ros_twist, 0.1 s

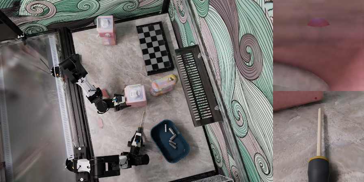R 366 -168 13, 32 89 -34, 94 -34 -2, 24. L 328 22 94, 98 1 -22, 0 -100 -2, 46. Camera 343 -236 1417, 3 23 -97, 99 -13 0

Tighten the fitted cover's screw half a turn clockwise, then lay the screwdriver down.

right_twist: {linear: {x: 0.000, y: 0.000, z: 0.000}, angular: {x: 0.00, y: 0.00, z: 0.00}}
right_gripper: {position: 0.000}
left_twist: {linear: {x: 0.000, y: 0.005, z: 0.006}, angular: {x: 0.00, y: 0.00, z: 0.00}}
left_gripper: {position: 0.001}
